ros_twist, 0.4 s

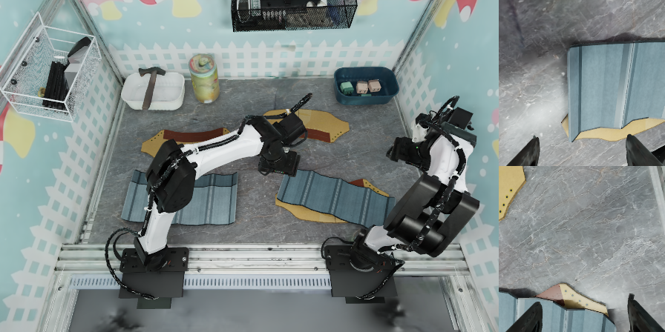R 273 -443 140, 41 4 -91, -26 -95 -16, 66. L 248 -88 103, 6 -28 -96, -33 -91 24, 66. Camera -169 4 902, 48 1 -88, -1 -100 -2

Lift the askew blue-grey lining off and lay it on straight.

right_twist: {linear: {x: -0.223, y: 0.004, z: -0.048}, angular: {x: 0.15, y: 0.29, z: -0.12}}
right_gripper: {position: 0.067}
left_twist: {linear: {x: -0.001, y: -0.001, z: 0.000}, angular: {x: 0.00, y: 0.00, z: -0.01}}
left_gripper: {position: 0.067}
